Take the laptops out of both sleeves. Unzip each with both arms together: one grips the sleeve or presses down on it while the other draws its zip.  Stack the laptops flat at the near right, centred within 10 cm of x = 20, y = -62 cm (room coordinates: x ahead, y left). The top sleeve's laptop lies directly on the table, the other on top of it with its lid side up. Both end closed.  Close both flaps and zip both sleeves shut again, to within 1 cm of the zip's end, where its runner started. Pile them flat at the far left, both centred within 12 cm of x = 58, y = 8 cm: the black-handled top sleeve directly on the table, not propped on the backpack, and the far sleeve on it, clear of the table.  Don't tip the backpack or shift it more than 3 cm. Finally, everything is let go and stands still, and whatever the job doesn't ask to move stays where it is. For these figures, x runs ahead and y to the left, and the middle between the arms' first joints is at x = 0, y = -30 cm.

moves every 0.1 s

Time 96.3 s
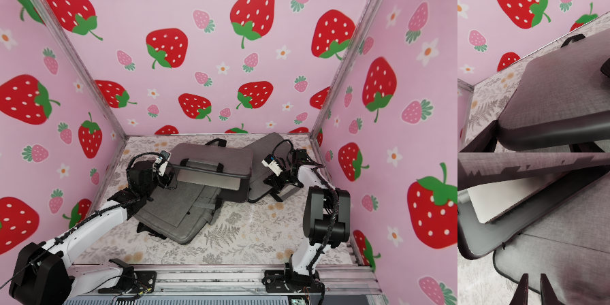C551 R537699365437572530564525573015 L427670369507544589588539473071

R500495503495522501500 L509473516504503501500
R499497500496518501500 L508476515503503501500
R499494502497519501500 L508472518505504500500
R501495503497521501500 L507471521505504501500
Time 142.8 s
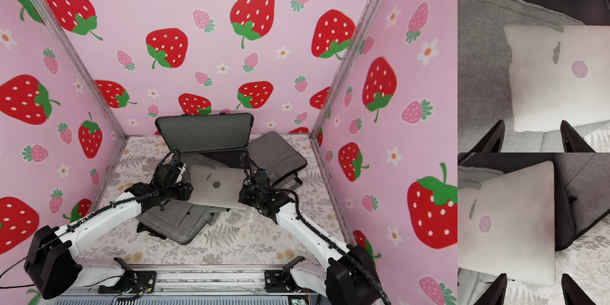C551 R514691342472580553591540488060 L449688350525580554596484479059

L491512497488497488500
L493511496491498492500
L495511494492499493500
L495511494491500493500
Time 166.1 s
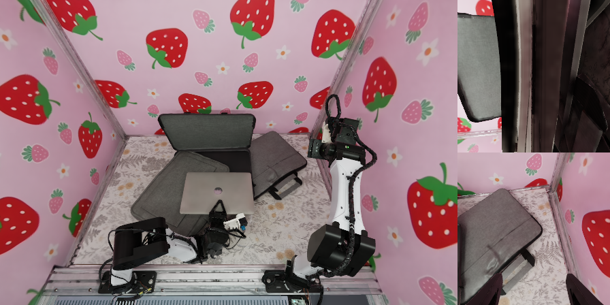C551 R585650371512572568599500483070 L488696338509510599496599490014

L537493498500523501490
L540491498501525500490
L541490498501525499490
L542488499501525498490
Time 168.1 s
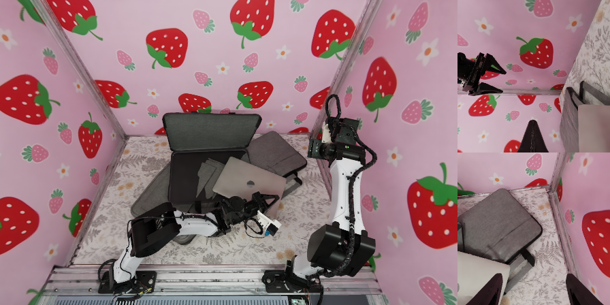C551 R585650371512572568599500483070 L545676334592498539501600501000

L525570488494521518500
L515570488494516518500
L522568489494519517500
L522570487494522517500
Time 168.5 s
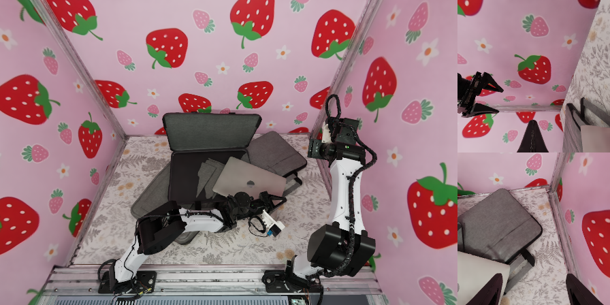C551 R585650371512572568599500483070 L552677331597500525500600503000

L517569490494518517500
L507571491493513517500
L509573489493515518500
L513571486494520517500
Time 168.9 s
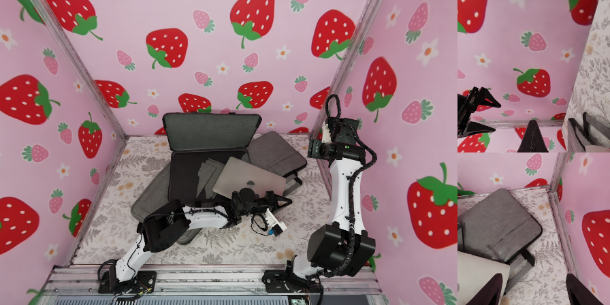C551 R585650371512572568599500483070 L557678329599501513499600504000

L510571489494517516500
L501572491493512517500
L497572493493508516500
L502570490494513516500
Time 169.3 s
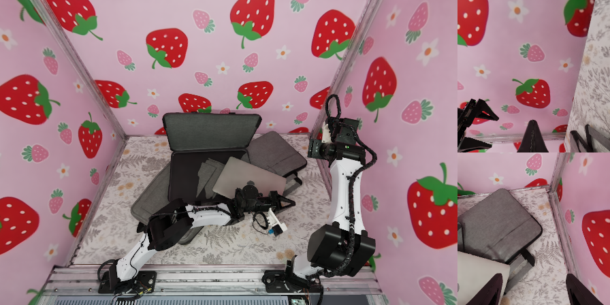C551 R585650371512572568599500483070 L559679328600502503498600505000

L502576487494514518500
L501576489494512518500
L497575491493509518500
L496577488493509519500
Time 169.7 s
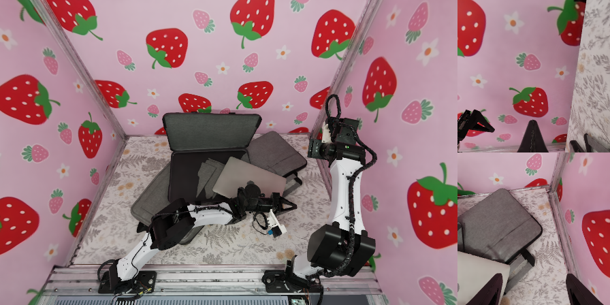C551 R585650371512572568599500483070 L561682326600505496495600506000

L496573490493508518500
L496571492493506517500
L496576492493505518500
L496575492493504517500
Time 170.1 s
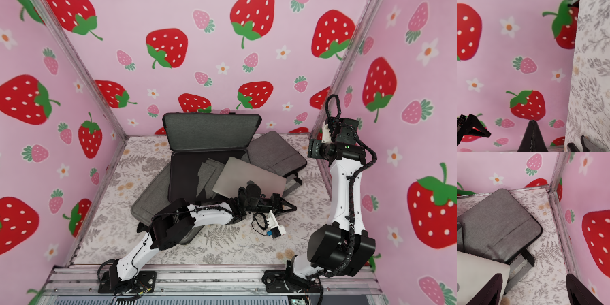C551 R585650371512572568599500483070 L561684325600508494493600506000

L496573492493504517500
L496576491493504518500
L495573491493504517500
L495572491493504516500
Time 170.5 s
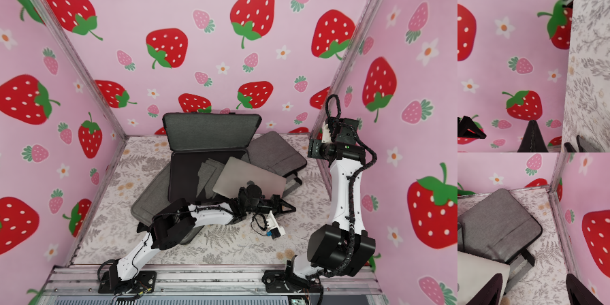C551 R585650371512572568599500483070 L561686325599510494491599506000

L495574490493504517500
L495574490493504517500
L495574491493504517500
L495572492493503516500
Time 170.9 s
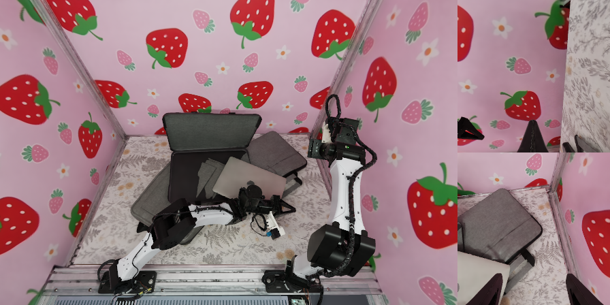C551 R585650371512572568599500483070 L561687325599511494490599507000

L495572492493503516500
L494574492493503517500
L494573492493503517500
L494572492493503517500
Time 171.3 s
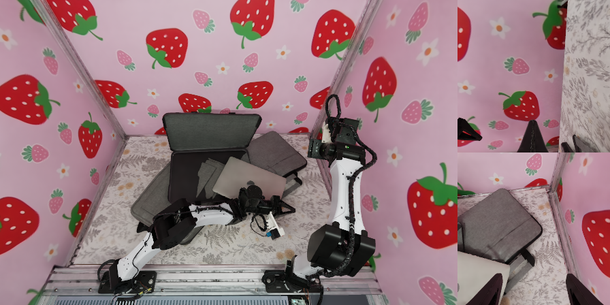C551 R585650371512572568599500483070 L561688325599512494489599507000

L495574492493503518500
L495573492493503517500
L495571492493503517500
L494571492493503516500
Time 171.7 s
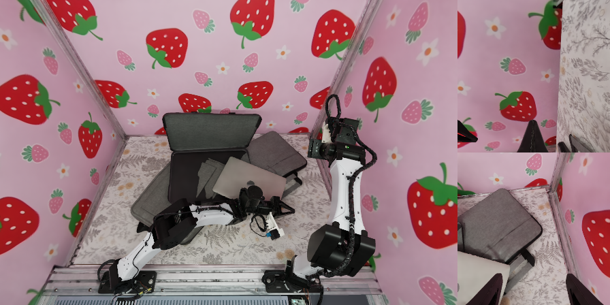C551 R585650371512572568599500483070 L561690325599514494487599507000

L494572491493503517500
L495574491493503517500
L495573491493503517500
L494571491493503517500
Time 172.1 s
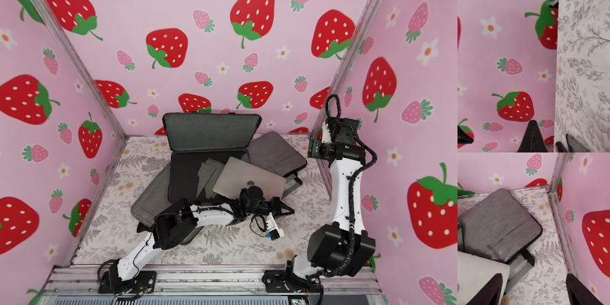C551 R585650371512572568599500483070 L561692325599516494485599506000

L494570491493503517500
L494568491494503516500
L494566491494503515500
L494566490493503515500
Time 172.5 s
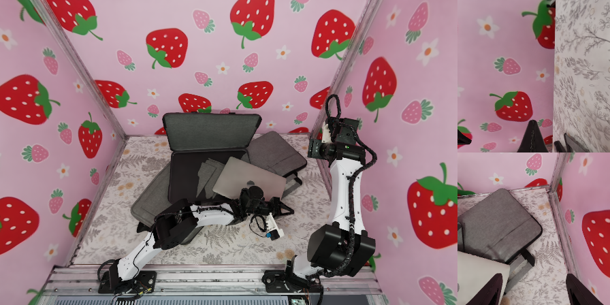C551 R585650371512572568599500483070 L561693325598517494484598507000

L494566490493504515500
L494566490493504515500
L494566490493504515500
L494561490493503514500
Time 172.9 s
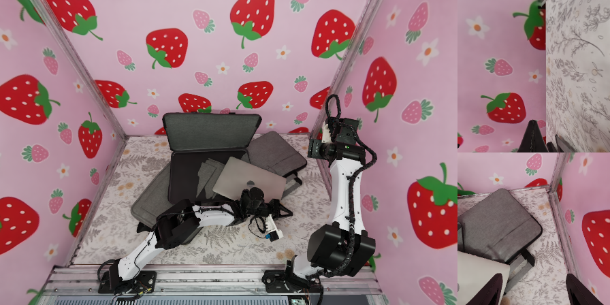C551 R585650371512572568599500483070 L560701325597522493478597505000

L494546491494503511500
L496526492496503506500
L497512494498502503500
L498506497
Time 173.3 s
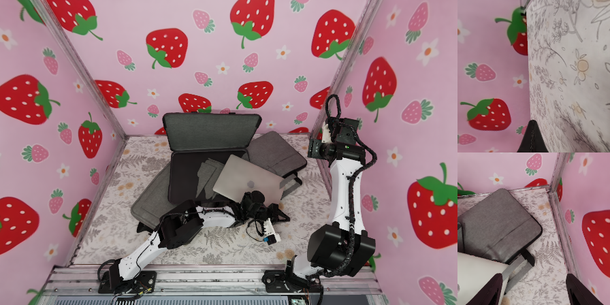C551 R585650371512572568599500483070 L559708323596528490472596502000

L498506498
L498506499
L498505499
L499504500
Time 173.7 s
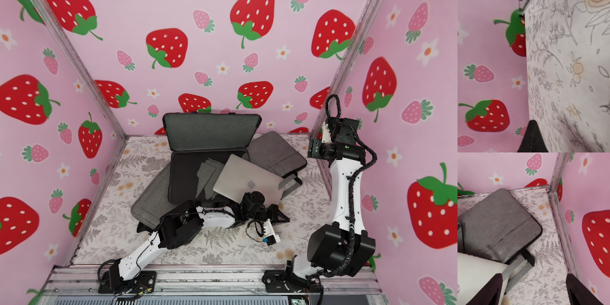C551 R585650371512572568599500483070 L559709322595529490471596502000

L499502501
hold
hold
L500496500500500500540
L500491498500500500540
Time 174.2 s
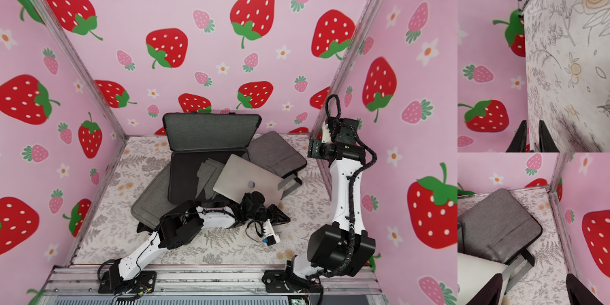C551 R585650371512572568599500483070 L559709322595529490471596502027

L500486497500500500540
L500480496500499500531
L500469495500499500523
L498464496499499501509
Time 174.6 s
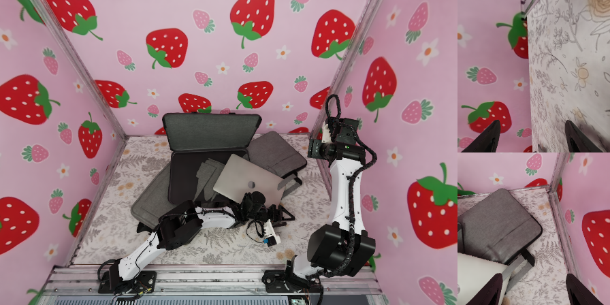C551 R585650371512572568599500483070 L559707320595529488471596502069

L496455497
L496443499
L495436501498494497500
L493435503496490497500
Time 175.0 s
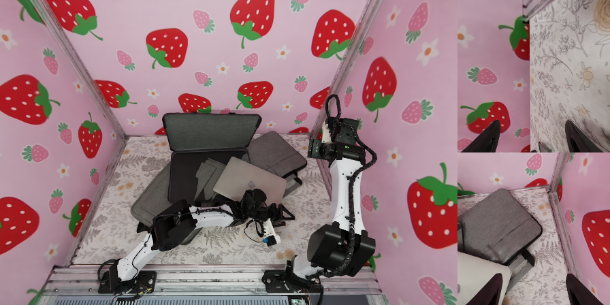C551 R585650371512572568599500483070 L557701319594533489466594499069

L491442504491484498500
L490448505488480499500
L489453506486478499500
L488453508485477499500
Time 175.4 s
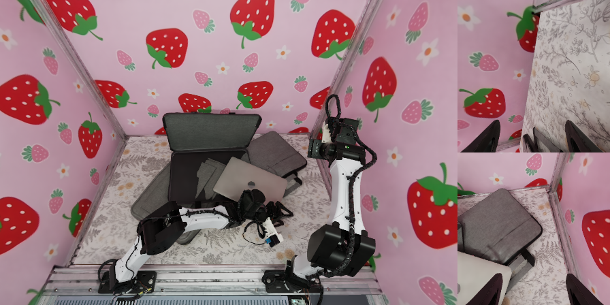C551 R585650371512572568599500483070 L554695319593538499463591482069

L487452511485476498500
L486451512485475498500
L484452512485475498500
L482454512485475498500
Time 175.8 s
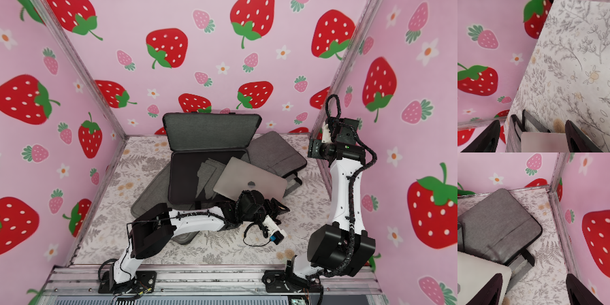C551 R585650371512572568599500483070 L550690320589543513464585461069

L480456512485475498500
L479458512485474498500
L478459512485474498500
L477460512485475499500
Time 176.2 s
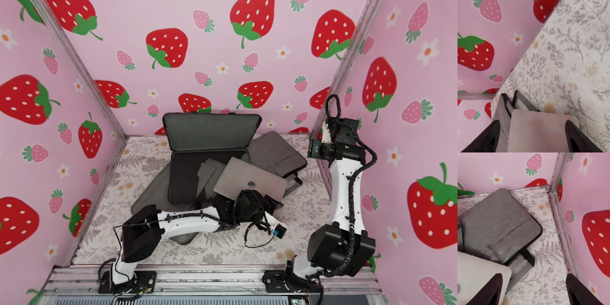C551 R585650371512572568599500483070 L544687323582551525471575441069

L475460513485475498500
L475458515485475498500
L476454516486475497500
L476450516487474496500
